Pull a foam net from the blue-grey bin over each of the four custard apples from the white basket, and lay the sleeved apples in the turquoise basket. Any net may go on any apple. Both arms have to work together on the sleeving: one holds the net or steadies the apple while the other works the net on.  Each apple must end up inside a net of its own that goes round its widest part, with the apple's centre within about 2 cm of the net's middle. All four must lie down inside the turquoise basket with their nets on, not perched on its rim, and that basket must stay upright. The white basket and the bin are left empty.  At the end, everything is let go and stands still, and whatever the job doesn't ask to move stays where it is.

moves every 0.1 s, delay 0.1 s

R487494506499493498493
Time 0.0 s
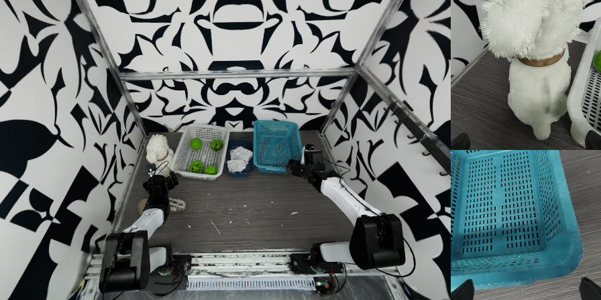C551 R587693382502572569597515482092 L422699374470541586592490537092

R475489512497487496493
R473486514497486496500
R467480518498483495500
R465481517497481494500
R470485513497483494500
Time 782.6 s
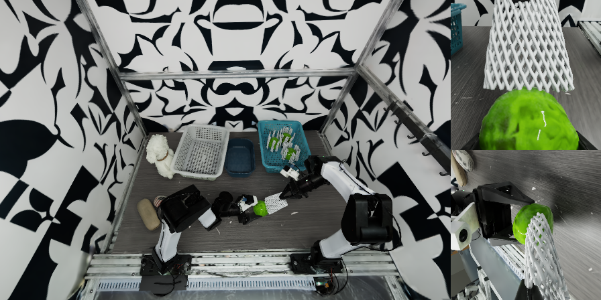C551 R559693341427566484565575511003 L540714337596526514514500401067

R495493498496502507497 L498507499498500503490
R495493499496502507497 L498506500498499503490
R495492499496503507497 L498506500498499503490
R495492499496503507497 L498506500
R495492499496503507497 L498505500
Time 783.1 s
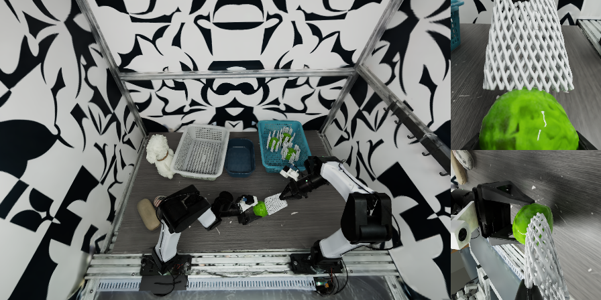C551 R559693341426565483565576511003 L540714337595527513514500401067

R495492499497502506497 L499505501
R495492499498502506497 L499506501
R495492499499501505497 L499506501
R496493500500501504497 L498506500
R497495501501501503497 L498507499
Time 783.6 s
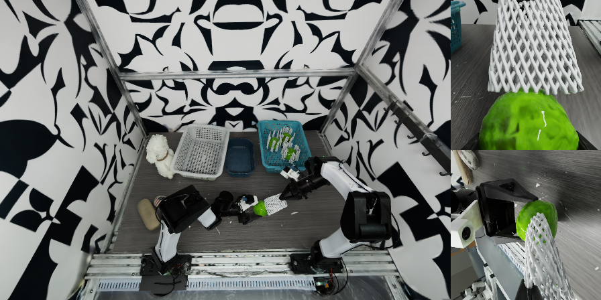C551 R559692340424562482562578507003 L540714338595526514515500401067

R498496503 L498507499
R498496503 L498507498
R498497503 L498506498
R499497503 L498506497
R499498502 L498506497
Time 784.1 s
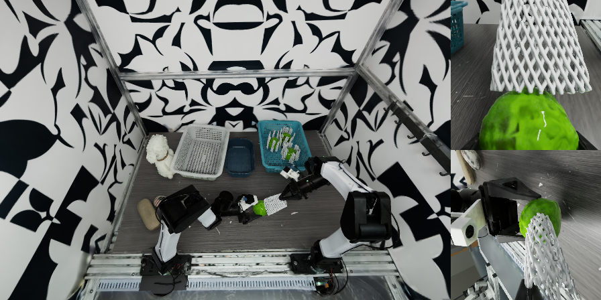C551 R559692340423562482561579507003 L540714338595527515516500401067

R499498502 L498506497
R499498502 L498506497
R499498502 L498506497
R499498502 L498505497
R500498502 L498505497
R500499502 L498505497
L499505497
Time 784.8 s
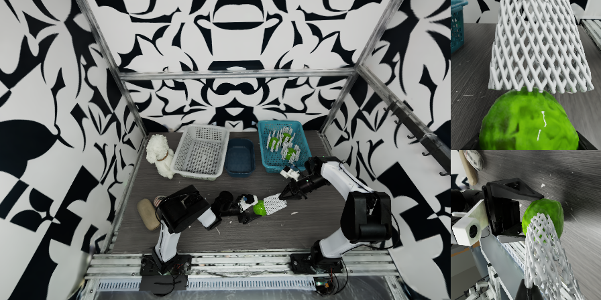C551 R558691340422560483560579507003 L540714338595527515516500401067

L499504497
L499504498
R501502501 L499503499
R502502500 L499503499
R502502499 L500502498
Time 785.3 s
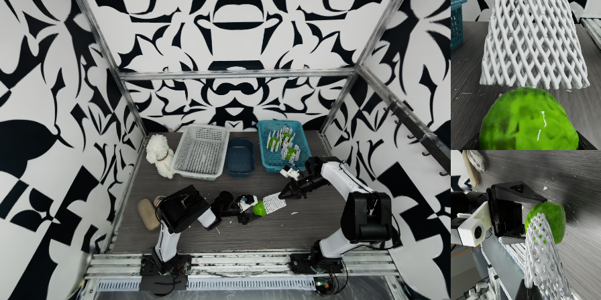C551 R558691341422560484559580508003 L540715338595528515515499401067

R502502499 L500502499
R502502499 L500502499
R502502499
R502502499
R502502499
R502502499
R501501499
hold
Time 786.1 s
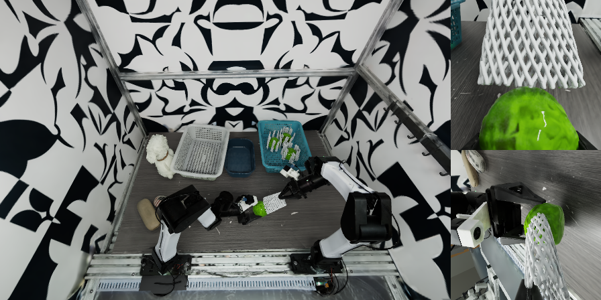C551 R558691341422561484560579508003 L540715337595528514515499401067

hold
hold
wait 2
R499501499
R498503499
R496504499
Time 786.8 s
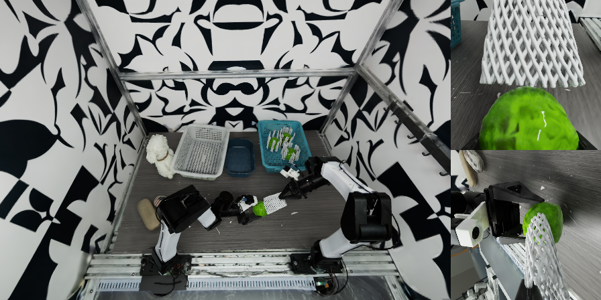C551 R558692341423561484561579507003 L540715337595528514515499401067

R495505499
R495505499
R495504499
R494501499501500499497 L500498502
R492497499 L501497502
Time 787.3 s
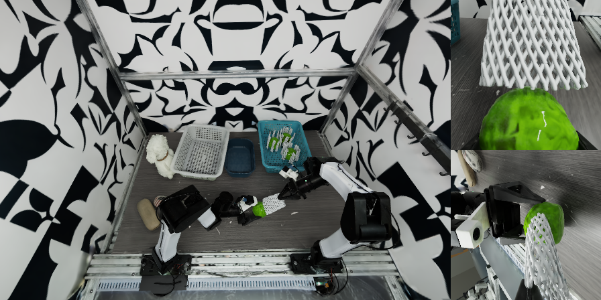C551 R557692341423562483562578507003 L539716337595529514515498401067

R491495498501500498497 L501496502
R490494498 L501496502
R489493498500500497497 L501495502
R489492499 L501495502
R491493499 L502495502
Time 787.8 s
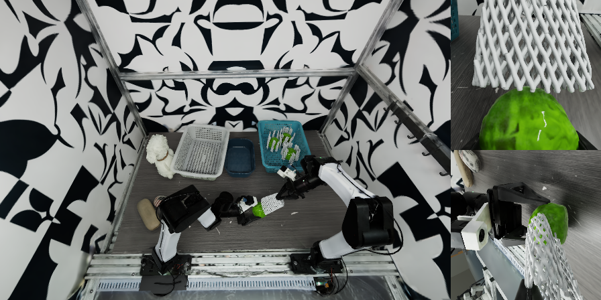C551 R554690340426565484565576509003 L539717337594530513515498401067

R494496499 L502494502
R495497499 L502494502
R495497499 L502495502
R495497499 L502495502
R495497499 L502495502
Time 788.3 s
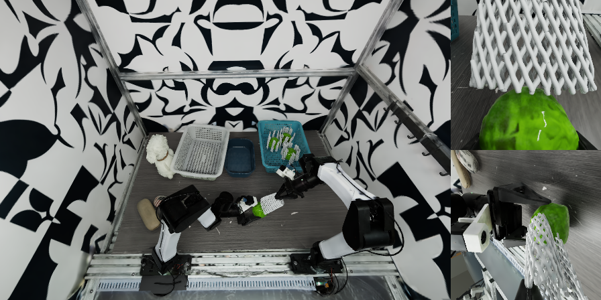C551 R554690340427566484566575508003 L539716337595530514515498401067

R495497499 L501495502
R496497499 L501495502
R497498499 L502495502
R497499499 L502495501
R497499499 L502495501
R497499499 L501495502
R498499499 L501496502
R498499499 L501496502
R498499499 L502496501
R498499499 L501496502
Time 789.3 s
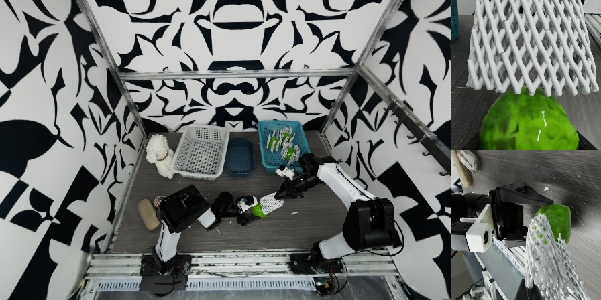C551 R553689340427566484566575509003 L539717337594530514515498401067

L501496502
L501496502
L502496501
R504502500 L502496501
R510504501499500502497 L502496501
R515506501499500504497 L501496501
R520509502498500505497 L501497501
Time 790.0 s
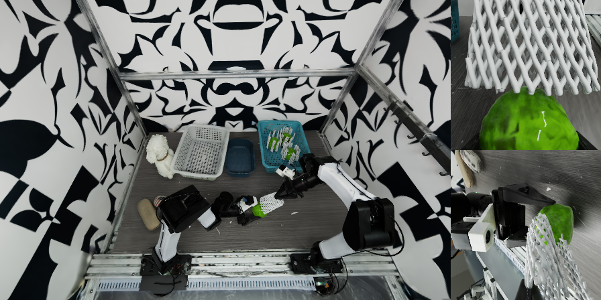C551 R554689341425564485563577508003 L539715337595528514515499401067

R517511501498499503497
R514512500 L500503499
R508511499 L499504498
R505512499 L499504498
R503514499 L499504497
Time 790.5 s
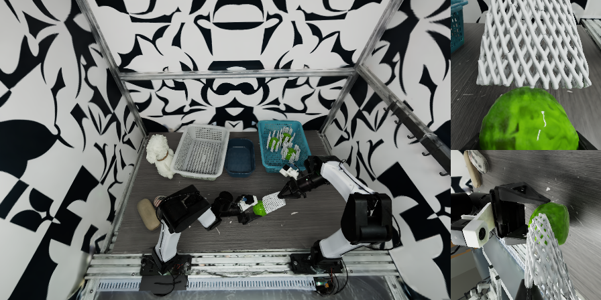C551 R557690341421560484559580507003 L540715338595527515516500401067

R502515498 L500504497
R501514499 L500502498
R501512499
R499508498500499493497
R496506498501500490497 L501497499
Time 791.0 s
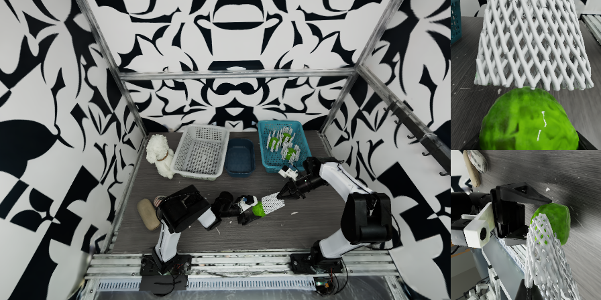C551 R556691341421560484559580508003 L539717337594530514516498401067

R493503497502500485497 L501496499
R493502498502501482497 L502494501502501497490
R498504500500501484497 L502492502503500497490
R500507501499502484497 L502492502503500497490
R501508502499503485497 L502492502503500497490
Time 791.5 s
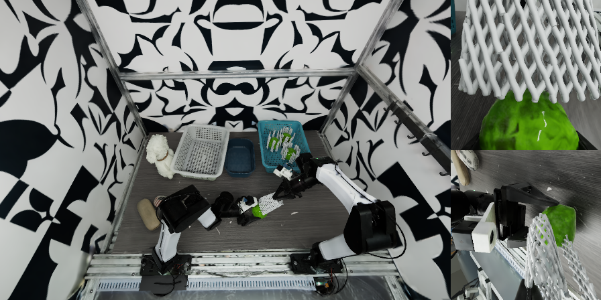C551 R551689339431571484570571511003 L539717336594531512514497401067

R499507501500503485497 L501493503503499497490
R500506501500502488497 L502493503503499497490
R500506501500502488497 L502493502503500497490
R500507501500502487497 L501493503503500497490
R498506501500502487497 L501494503502499498490
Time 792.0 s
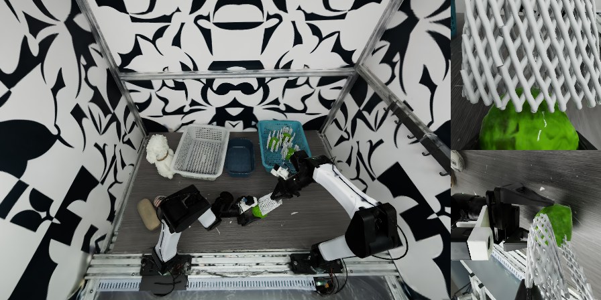C551 R548689339438577485576563512003 L539717337594530513514497401067

R501507501500502489497 L501494501
R504508502499503492497 L501494501
R506509502499503494497 L501494502
R506508502499502495497 L501495502
R505508502500501495497 L501495502
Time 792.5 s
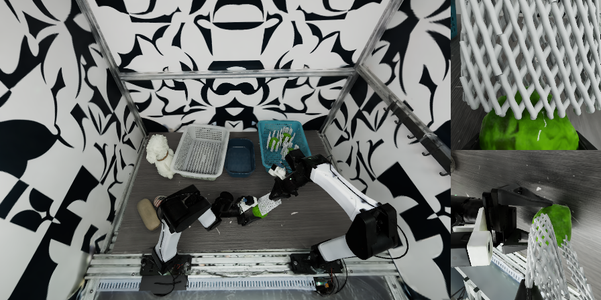C551 R547688339442580486580559512003 L539717337595530513514498401067

R505508502500501495497 L500495502
R505508502500501495497 L500495502
R505507502500501496497 L500495502
R505507502500501496497 L501496501
R505507501500501496497 L501495501
R505507502500501496497 L501496501
R505508501500501496497 L500496501
R505508501500501496497 L500496501
R505508501499501496497 L500496501
R505508501499501496497 L500497500
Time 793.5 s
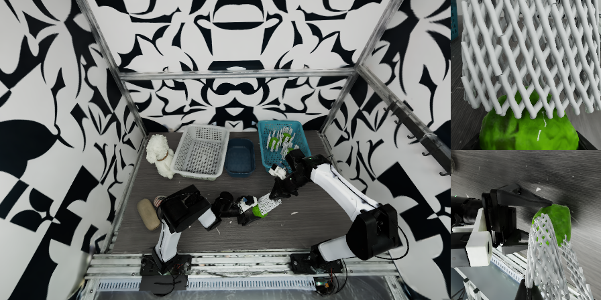C551 R547687339442581487580559512003 L539716337595529514515499401067

R505509501499501495497 L501497500
R505509501499501495497 L501497500
R505509501499501496497 L500497500
R505509501499501496497 L500497500
R505509501499501496497 L500497500
R505509501499501496497 L500497500
R505509501499501496497 L500497500
R505509501499501496497 L500497500
R505509501499501496497 L500498500
R505509501499501496497 L501498500
R505509501499501496497 L501498500
R503501501499501497497 L501498500
R500493500 L500498501
R504489501498500501497
R508489501497500505497
R518498501496501510497 L500506499
R524504502495500515497 L499510498498501502490
R524510502496499517497 L498514498496501504490
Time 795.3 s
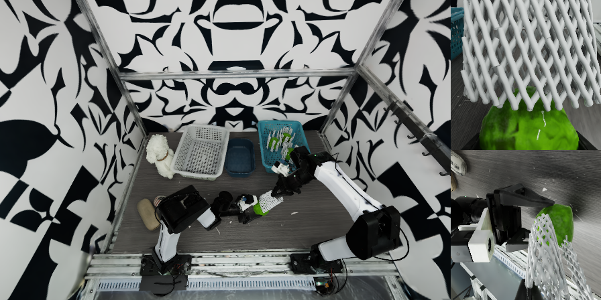C551 R551683340435575487575566509003 L540711338596523515515503401067

R522515502497497518497 L498517497495501505490
R519516501498496519497 L498519496495501506490
R518516501499496519497 L498518496495501506490
R518518501501496515497 L498517497495501505490
R517517500502496511497 L498515497496501504490
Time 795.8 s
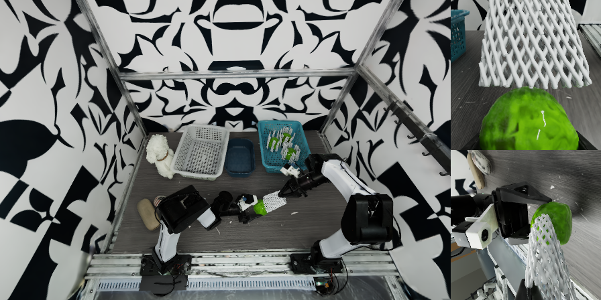C551 R558688341418555483556583502003 L540712338596524515515502401067

R515516500503496507497 L498513497497501504490
R514516500503497504497 L498512496497501503490
R513513500503498502497 L498510496497501503490
R510512499503498500497 L498509496498501503490
R508511499502498498497 L498508496498501502490
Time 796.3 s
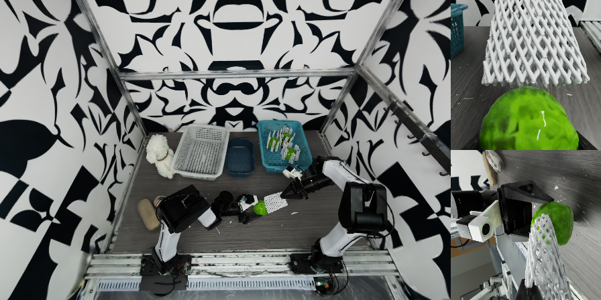C551 R560690341414547482547588504003 L540713338595526515515501401067

R506512499501498497497 L498507497
R505513500501499497497 L498506498
R504514500501499497497 L498505498
R502514500501499496497 L498504498
R502513500501499496497 L498502498
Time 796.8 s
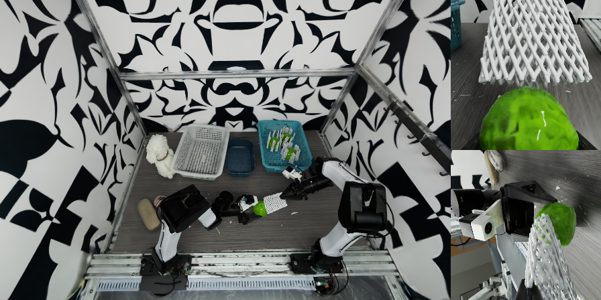C551 R559692341413547482547588505003 L540715337595528514514499401067

R501512500501499496497
R503511500501499497497 L500497499
R504509500501499497497 L500496499
R504508500501500497497 L501495500
R505508500501500497497 L500495500
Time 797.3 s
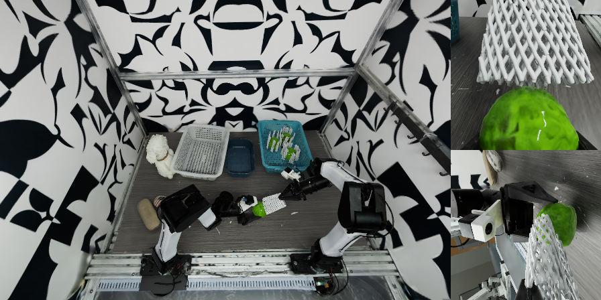C551 R558693341414547482547588505003 L539716337595529514515498401067

R505508500501499497497 L500496500
R504506500501499497497 L501495501
R504506500501499497497 L501495501
R504505500501499497497 L501495501
R504505500 L502495500
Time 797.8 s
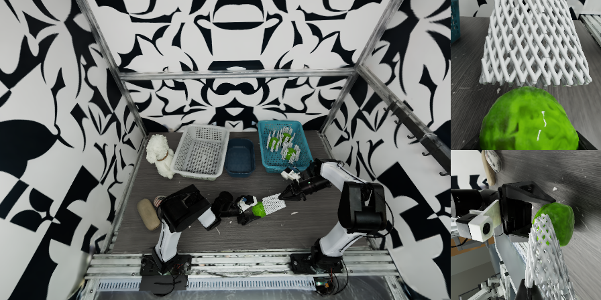C551 R558694341414548482548588505003 L539716337595529514515498401067

R503504500 L502496500
R503503500 L501496500
R502502500 L501497500
L501497500
L501498500
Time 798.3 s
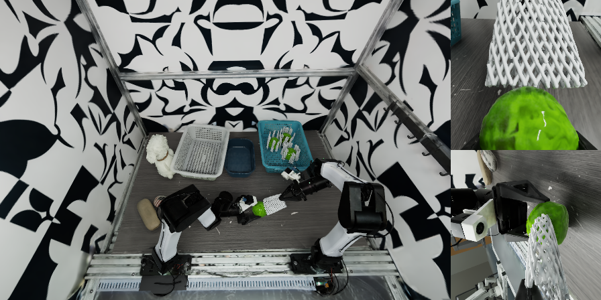C551 R559694341415550482549587506003 L539716338595528514515499401067

L501498500
L501498500
L501498500
L501498500
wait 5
R500502500
R499505500500500498497
R498505500501500496497
R497503499501500495497
R495500499502500494497 L501498500
R493496499502500493497 L501497500
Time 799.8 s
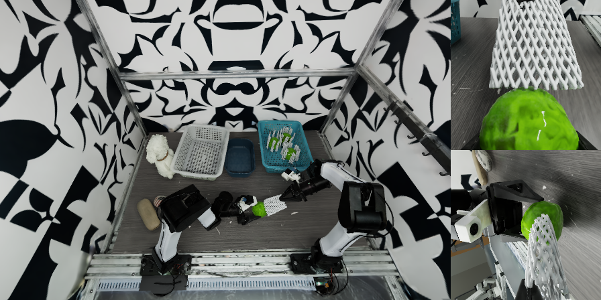C551 R560696341417552482552585505003 L539716337595529514515498401067

R492495499503500492497 L501497500
R492496499502500492497 L501497500
R492496499501500492497 L501496500
R492496500501500492497 L501496500
R492495500501500492497 L501496501
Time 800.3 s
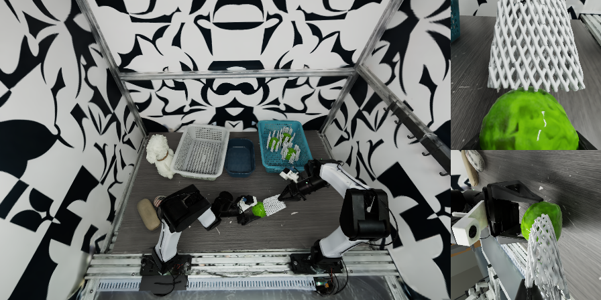C551 R558695341422560483560580507003 L539717337594530514515498401067

R492494500501500492497 L502495501
R492494499501500492497 L502494501
R492494499501501492497 L502494501
R491493499501501493497 L502495501
R490493499501501494497 L502495501
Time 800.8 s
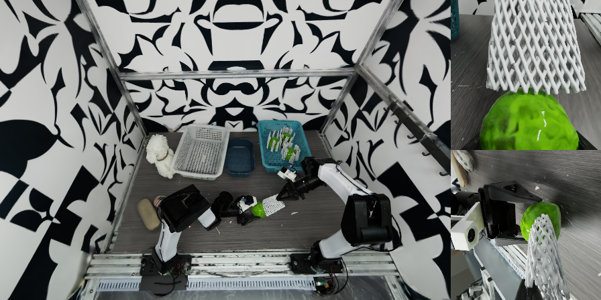C551 R556694340427566484566575509003 L539717337594530514515498401067

R491494499500501496497 L502495501
R493496500 L502495501
R495497500 L502495501
R495496500 L502495501
R495496500 L502495501
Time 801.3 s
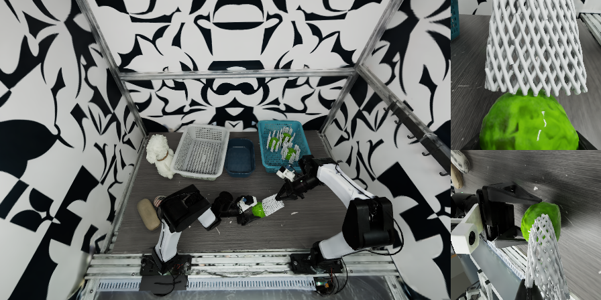C551 R555693340429569484569572508003 L539717337594530514515498401067

R495496500 L502495501
R495496500 L502495501
R495496499 L501495501
R495496499 L501495501
R495496499 L501495501
R495496500 L501495501
R495496499 L501495501
R495496499 L501496501
R493495499 L501496501
R492493499 L501495501
R491493499501499499497 L501496501
R491493499 L501496501
R490493499501500497497 L501496501
R490494498501500495497 L501496501
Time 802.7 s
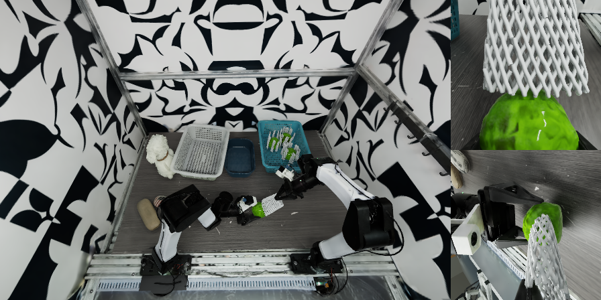C551 R554692340431571484570571509003 L539717337594530514515498401067

R489494498501500494497 L501496501
R489495498501500494497 L501496501
R490496498500501494497 L501495501
R490496498500501494497 L501496502
R488495498500501494497 L501496501
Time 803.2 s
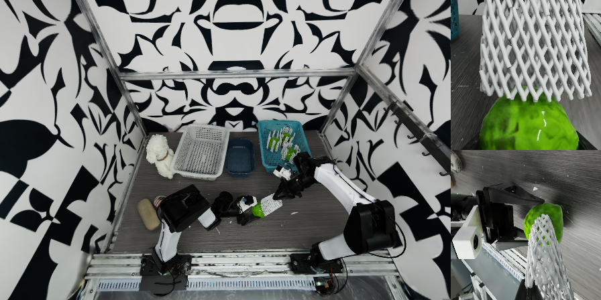C551 R552691340436576485575565510003 L539717337594530513515498401067

R487495498500501495497 L501496501
R489496498500501497497 L501496501
R492497497 L501496502
R494498497 L501496502
R494497497 L501496502
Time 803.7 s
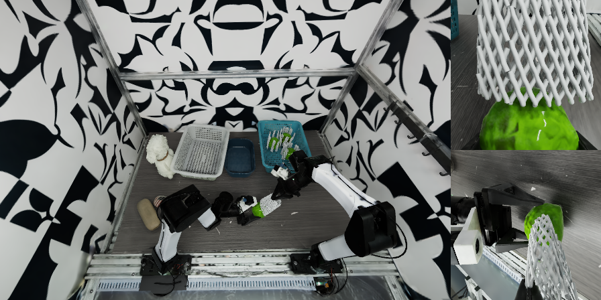C551 R550691340441579486579561510003 L539717337595530513515498401067

R493497497 L501496502
R493497497 L501496502
R493497497 L501496502
R493497497 L501496502
R493497497 L501496502
R493497497 L501496502
R493497497 L501496502
R493497497 L501496502
R493497497 L501496502
R493497497 L501496502
R492497497500500499497 L501496502
R491497497500500497497 L501496502
R489496497500500496497 L501496501
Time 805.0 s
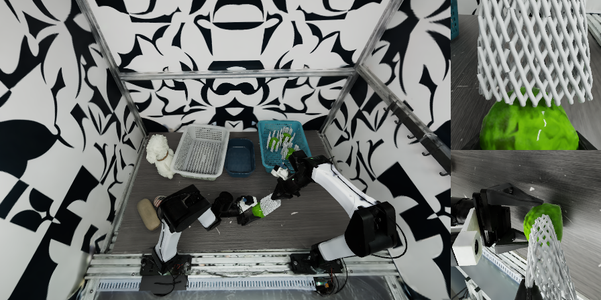C551 R549690340443581486580559511003 L539717337595530513515498401067

R489496497500500496497 L501496501
R489496497500501496497 L501496501
R488496496500501496497 L501496501
R488496496500501496497 L501496501
R487496496499501497497 L501496501
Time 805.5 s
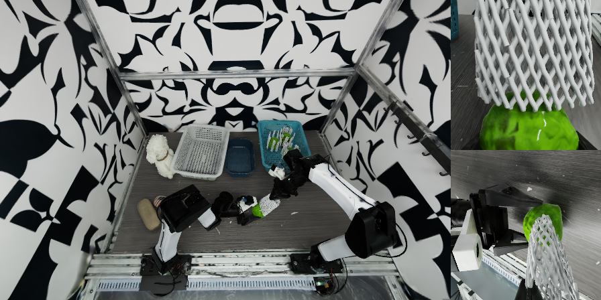C551 R548690339449585487584552512003 L539717337595530513515498401067

R487496497499501497497 L501496501
R487495497499501498497 L501496501
R486496497499501498497 L501496501
R485496497499502498497 L500497501
R484496498499502498497 L500497501
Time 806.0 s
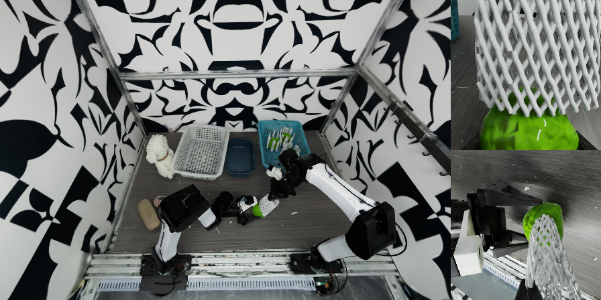C551 R546689338455588488588547513003 L539717337595530513515498401067

R483496498 L500497501
R485497500 L500497501
R487497500 L500497500
R488497501499501503497 L500497500
R488497501499500503497 L500497501
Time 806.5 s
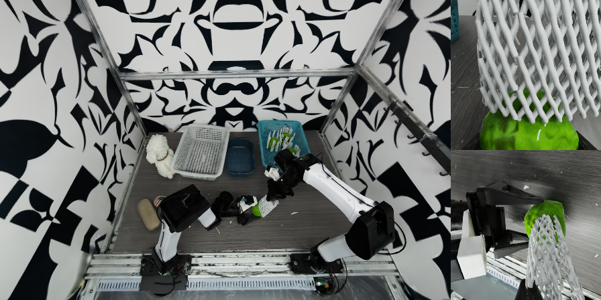C551 R545689338458590488589543512003 L539717337595530513515498401067

R488497501499500503497 L500497500
R489497501499500504497 L500497500
R489497501499500504497 L501497500
R489497501499500504497 L500497500
R489497501499500504497 L500497500
R489497501499501504497 L501497500
R489498500499500504497 L501497500
R489497500499500504497 L500497500
R489497501499500504497 L501497500
R489498499502494504497 L500497500
R489498498505488504497 L500497500
R490499496508482504497 L500497500
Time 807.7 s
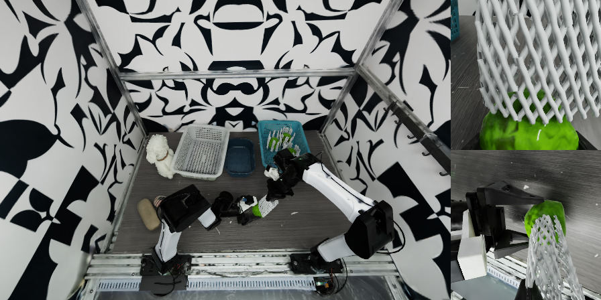C551 R544689337459590487589543516003 L539717337595530513515498401067

R490499496510478504497 L500497500
R491500495511476505497 L501496500
R491500495512475505497 L501496500
R489500498506488505497 L501496500
R487499502500502505497 L501496500
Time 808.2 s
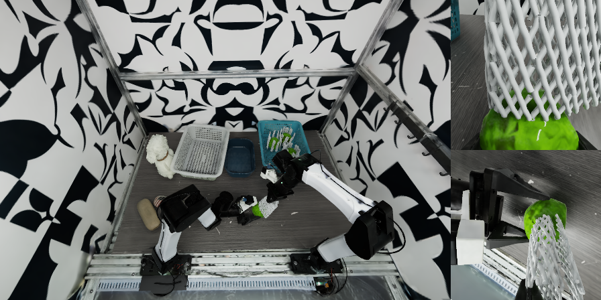C551 R545690336462591486583540538003 L539717337594530514515498401067

R486499506495513504497 L501496500
R485500508492519504497 L501496500
R486500510490523504497 L501496500
R486501511488526504497 L501496500
R487501511487527504497 L501495500
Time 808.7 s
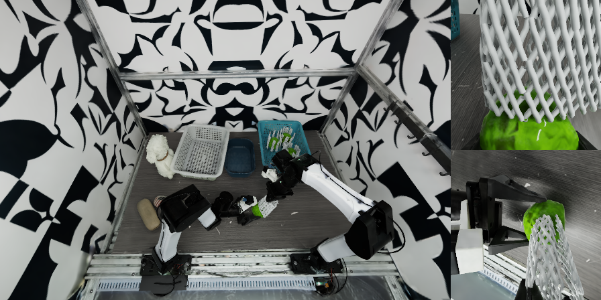C551 R544690338460591488590541516003 L539717337594530514515497401067

R488501511487528504497 L501495500
R489501511487528503497 L501494500
R489502511486528503497 L501494500502500498490
R490502508489521504497 L501494500502500498490
R490501506492514504497 L501494501502500498490
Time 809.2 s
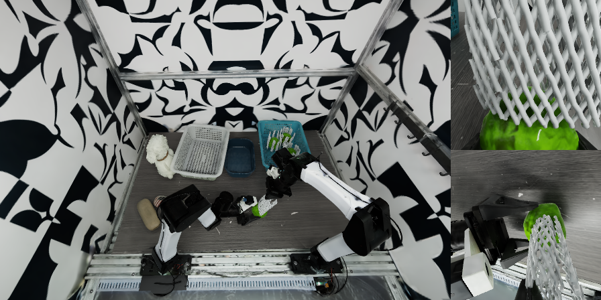C551 R544691341459590489591540487003 L539718337594531514515497401067

R490500503495508504497 L502493501502500497490
R490500502496505504497 L502493501502500497490
R490500502497504505497 L501493501503500497490
R490500502498503505497 L501493502503500497490
R490500502498503505497 L501493502503500497490
